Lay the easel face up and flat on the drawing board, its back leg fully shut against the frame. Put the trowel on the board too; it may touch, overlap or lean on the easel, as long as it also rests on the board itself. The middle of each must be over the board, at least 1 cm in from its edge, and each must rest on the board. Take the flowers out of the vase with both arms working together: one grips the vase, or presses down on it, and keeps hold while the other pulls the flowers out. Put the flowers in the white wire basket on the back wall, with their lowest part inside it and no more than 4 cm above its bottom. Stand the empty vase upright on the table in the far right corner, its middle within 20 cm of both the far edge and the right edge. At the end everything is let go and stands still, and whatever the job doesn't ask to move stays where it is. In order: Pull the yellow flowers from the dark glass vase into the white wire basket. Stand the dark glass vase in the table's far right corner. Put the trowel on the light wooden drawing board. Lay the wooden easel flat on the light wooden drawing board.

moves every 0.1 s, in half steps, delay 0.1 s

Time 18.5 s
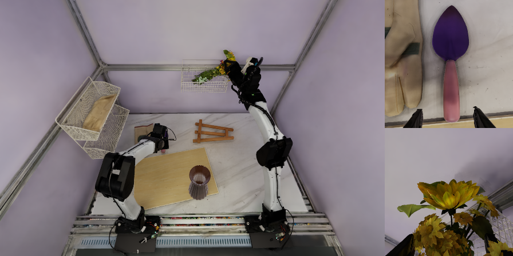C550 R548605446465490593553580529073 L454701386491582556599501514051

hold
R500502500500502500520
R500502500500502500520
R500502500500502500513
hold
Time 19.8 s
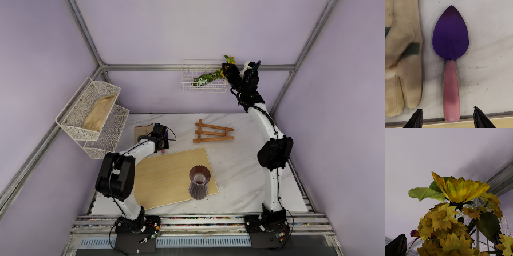C550 R548614445465497594554581523092 L454701386491582556599501514051

R539438401514498503500
R547430389519498503500
R542444377520494501500
R540466377522492498500
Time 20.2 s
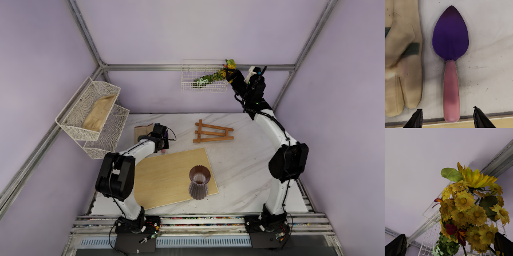C550 R552610428464495593554580525092 L454701386491582556599501514051

R520500377523482492500
R501522378526472484500
R479540376532460478500
R467548374536454474500
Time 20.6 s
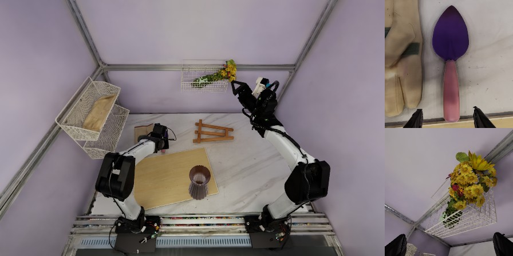C550 R554618408454492588555575536092 L454701386491582556599501514051

R461550369540448471500
R456546364544444469500
R456544361546442468500
R455546359546442468500
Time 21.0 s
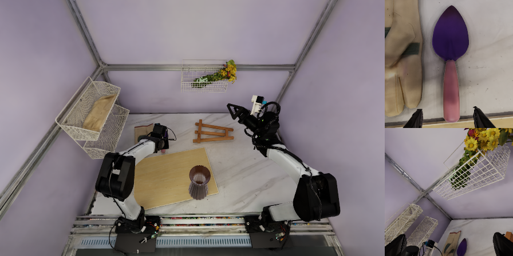C550 R548632388431490572552562559092 L454701386491582556599501514051

R455554359546442468500
R457560358545442467500
R459566359544442464500
R457570358543440466500
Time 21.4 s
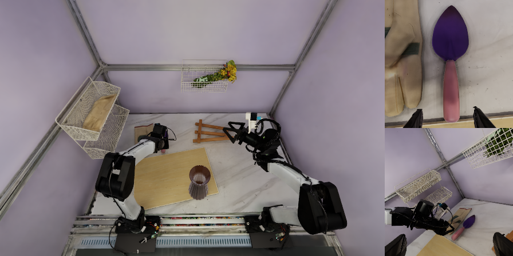C550 R541644367412492547540542581092 L454701386492582556599501514051

R457576358541440465500
R457584358538442466500
R456592357534442466500
R459600359529444466500
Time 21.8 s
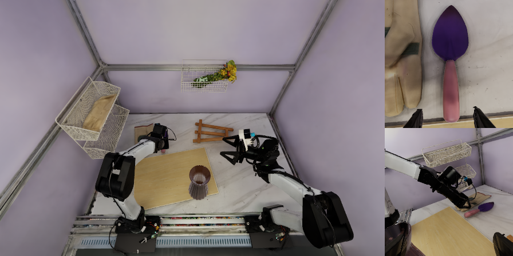C550 R534655346402500520520517597092 L454701386492582556599501514051

R467602374521452468500
R474602387516458470500
R483586412506468476500
R490570434501476480500
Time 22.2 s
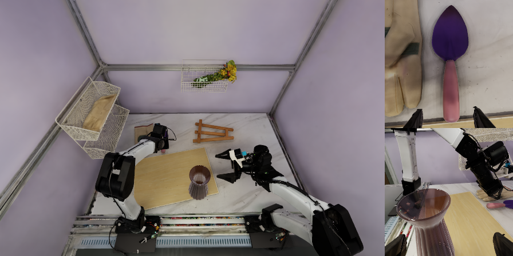C550 R528666328401512498498500600092 L454701386492582556599501514051

R498548461496488486500
R503532477493494492500
R506520489492498494500
R504516493491498495500
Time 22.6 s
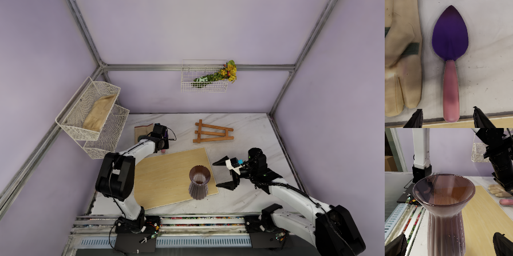C550 R527671324402517493493497600092 L454701386492582556599501514051

R504512493488500496500
R503510495488500496500
R503508495490500497500
R502506496492500498500
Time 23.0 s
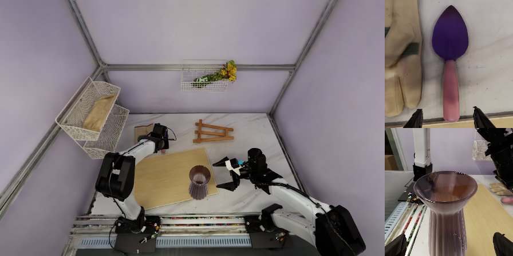C550 R528672323402518493493500600092 L454701386492582556599501514051

hold
hold
hold
hold
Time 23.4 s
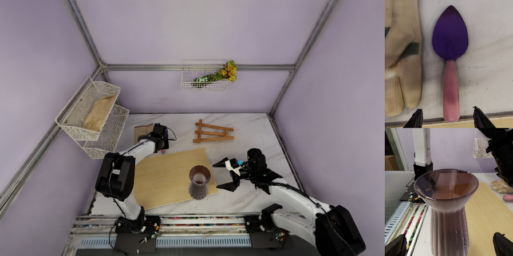C550 R528672323402518493493501600092 L454701386492582556599501514051

R494502499
R488504498
R471510496501498503500
R457512495503500504500
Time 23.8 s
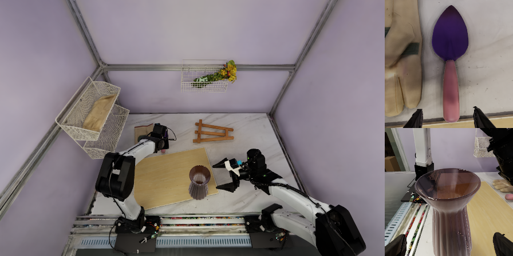C550 R526673322402518491491503600092 L454701386492582556599501514051

R445514501503502506500
R438508506507504508500
R437500512508508511500
R440494516510508512500
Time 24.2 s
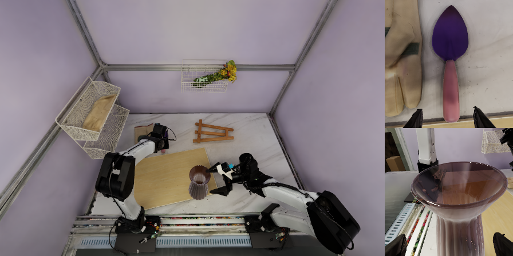C550 R517679319403518487488507599092 L454701386492582556599501514051

R450488517511510513500
R457484518511510513500
R467482516512508511500
R475482514511506510500
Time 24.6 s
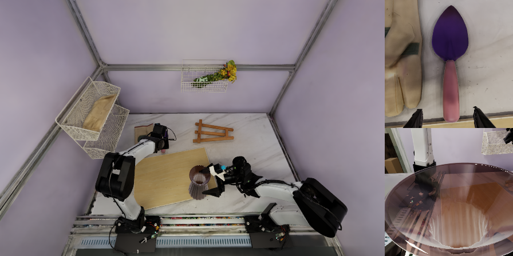C550 R511680319402516489489506599092 L454701387492582556599501514051

R484482514510506507500
R486482513508504506500
R489484512508504506500
R490484511508504506500
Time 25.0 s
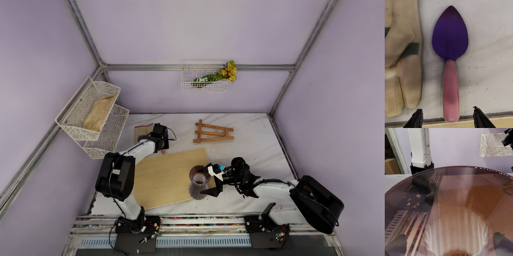C550 R510680319402515490491505599092 L454701387492582556599501514051

R491484509508502506500
R491486509506502506500
R494488508504502505500
R494490506
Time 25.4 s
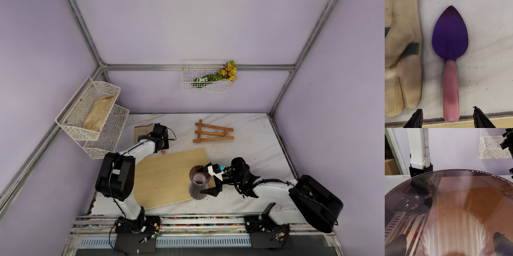C550 R509679320401514491492503600092 L454701387492582556599501514051

R495490504
R496492503
hold
hold
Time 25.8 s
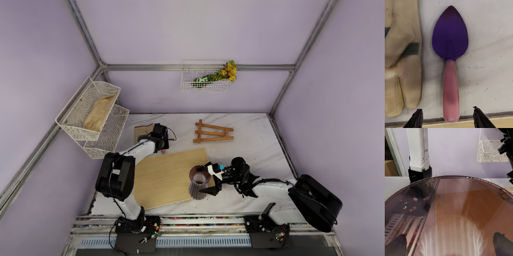C550 R509678320401513492492502600092 L454701387492582556599501514051

hold
hold
R500502500500500500460
R500504500500500500460
R500504500500500500460
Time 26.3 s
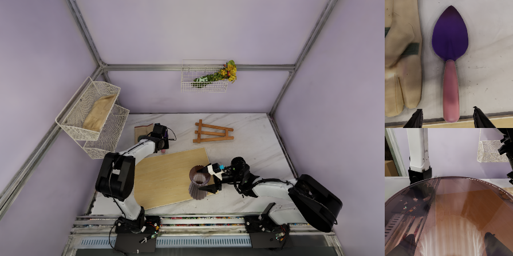C550 R509678321401513492492502600064 L454701387492582556599501514051

R501504498501498498460
R501504498501498498460
R501502498501498498460
R501466498
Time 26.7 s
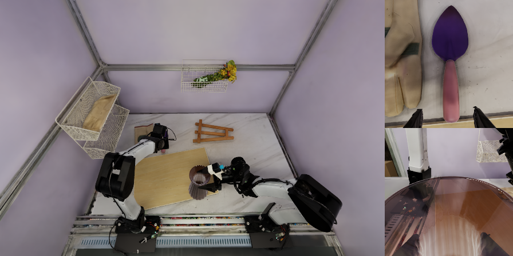C550 R509678321401513492492502600064 L454701387492582556599501514051

R501428498
R504392497
R501360498506500506490
R499378502512500511490
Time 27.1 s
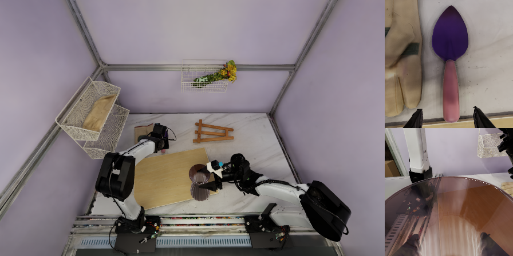C550 R509670321402518491493508599064 L454701387492582556599501514051

R500416500512500511490
R501456498509498509490
R501466498507498508490
R510454512513502514490
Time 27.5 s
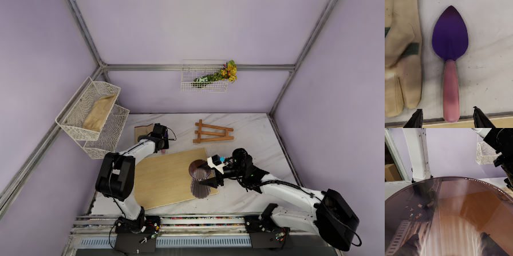C550 R509665321402519492493509599064 L454701387492582556599501514051

R519450524515506515490
R543448552518518514490
R566446576518528514490
R590444599518538514490
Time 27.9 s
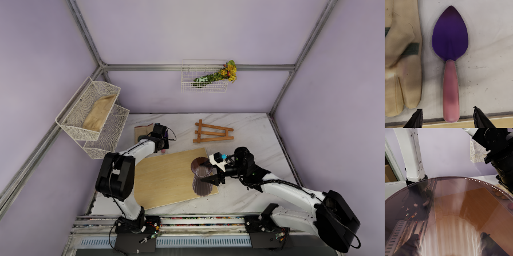C550 R514664328402519502504509600064 L454701387492582556599501514051

R603448609517542511490
R609454614516546508490
R610456612515546506490
R608450613518546505490
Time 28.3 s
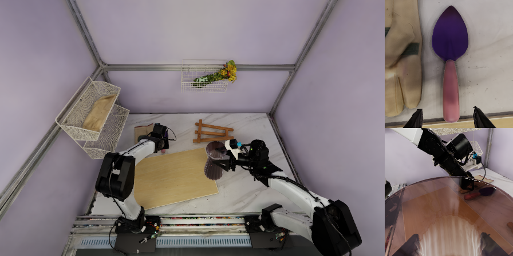C550 R533663349407518531533509594064 L454701387492582556599501514051

R607446620519548503490
R606444628519552503490
R611442633521556502490
R613438637522560500490
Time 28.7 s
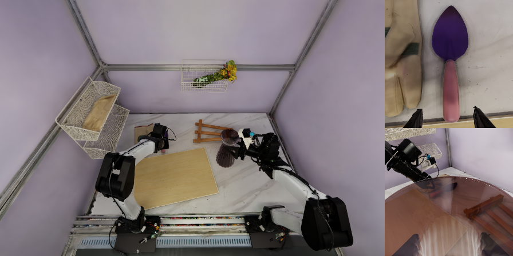C550 R550664368420521556558510581064 L454701387492582556599501514051

R618430641525562500490
R621424643528564499490
R627420646529566497490
R631418646529566497490
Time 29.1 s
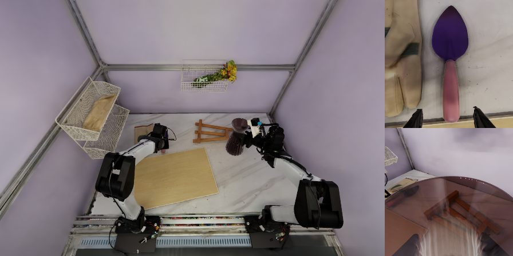C550 R570665391445525579583509555064 L454701387492582556599501514051

R634414645529568497490
R636408644531568496490
R637406643531568496490
R641404640532566494490
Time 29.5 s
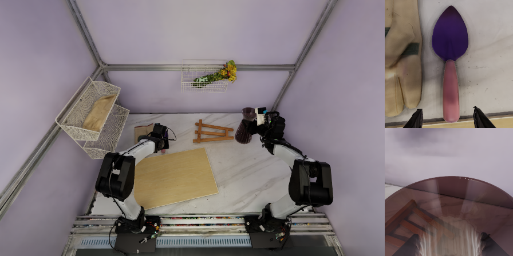C550 R585665411469528591595506531064 L454701387492582556599501514051

R643402636532566494490
R637418626530558495490
R632438615529552497490
R613470594526538498490
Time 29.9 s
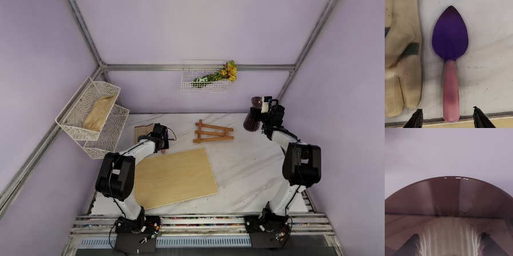C550 R603664432495525597600502505064 L454701387492582556599501514051

R598494576524528497490
R575502555526518498490
R557490546531512496490
R539464534537508495490
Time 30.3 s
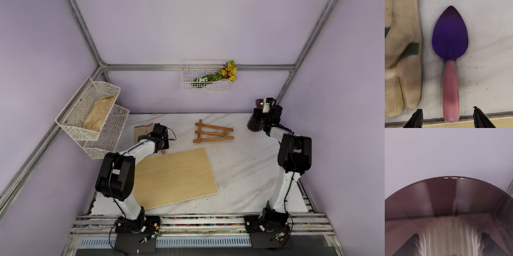C550 R614678441504529596600502495064 L454701387492582556599501514051

R529478522532506494490
R525490513527506496490
R523504508520506497490
R521506502515506497490
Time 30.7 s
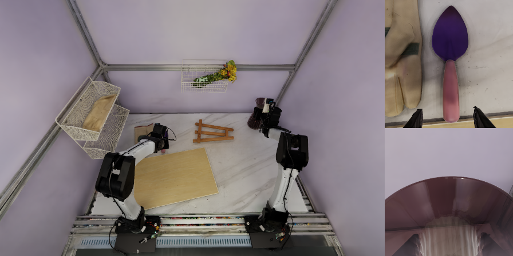C550 R615679444505519598600501495064 L454701387492582556599501514051

R522510498512506499490
R521510495507506499490
R521510495507506499490
R521510495504506500490
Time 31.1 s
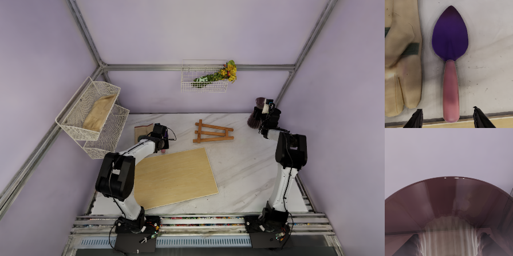C550 R615679445505516599600501495064 L454701387492582556599501514051

R521510495504506500490
R521508495504506500490
R521510495503506499490
R519508494
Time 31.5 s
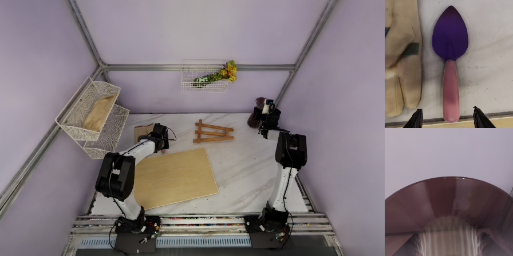C550 R615679445505515599600501494064 L454701387492582556599501514051

R516508495
R513508498
R510508498
R507508499
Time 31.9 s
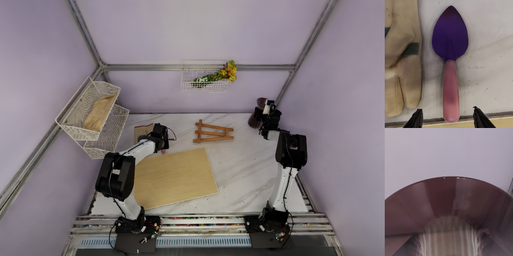C550 R616679444507513599600501493064 L454701387492582556599501514051

R505506498
R503508499
R503506499
R501506498
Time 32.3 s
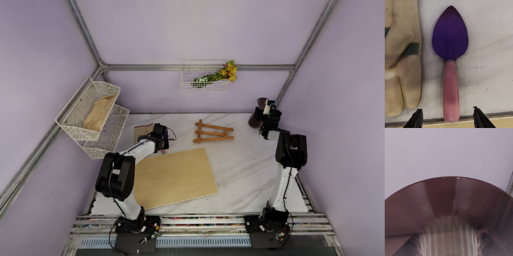C550 R617679444508513599600501492064 L454701387492582556599501514051

R501506498
R501506498
R501506498
R500506500
R500506500
R501506498
R500506500
R500506500
R500506500
R500506500
R500502500497500501530
R500498500497500501530
R500490500499500502525
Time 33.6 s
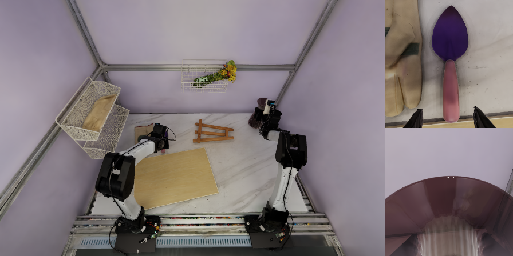C550 R618681444509516598600499491091 L454701387492582556599501514051

R490472502503496504500
R482460500507494504500
R479450498509492505500
R478442482512492504500
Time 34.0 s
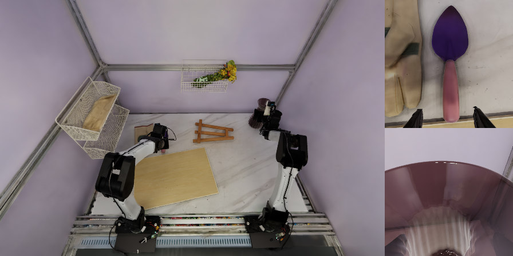C550 R620683443511520597599499489092 L454701387492582556599501514051

R476438465513492505500
R474430434514492503500
R472420415519492503500
R457412410520492501500
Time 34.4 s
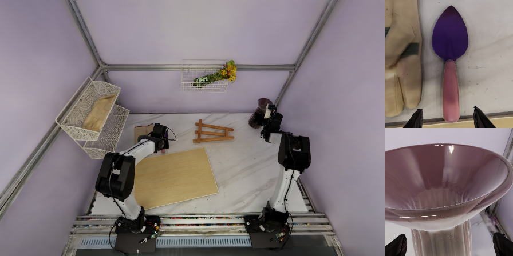C550 R619685433512525596599499488092 L454701387492582556599501514051

R444410414521490502500
R411422437514490503491
R388440455507492504491
R348464479499492506490
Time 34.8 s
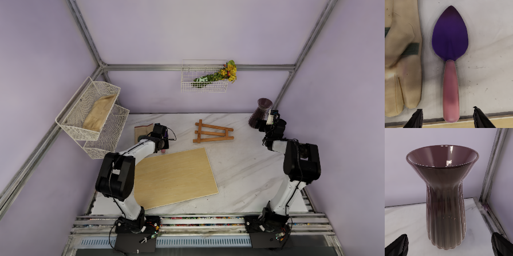C550 R613680420513525596599498487084 L454701387492582556599501514051

R328490488488492510495
R327508493481498510492
R336514493476502512494
R344502497477506513492
